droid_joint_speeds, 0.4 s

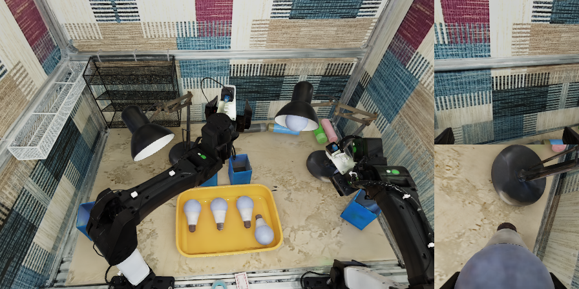R joints 0 61 65 -59 9 -32, 274 -334 220, 54 -17 -82, 35 -85 40, 64. L joints -44 91 79 19 -33 3, 422 31 404, 98 -18 9, -18 -98 1, 86. Camera -163 71 886, 65 0 -76, 1 -100 0

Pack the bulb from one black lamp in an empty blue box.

[-0.26, 0.01, 0.06, -0.18, -0.02, 0.10, 0.42, -0.17, 0.20, -0.18, 0.44, -0.18, 0.32, 0.07]
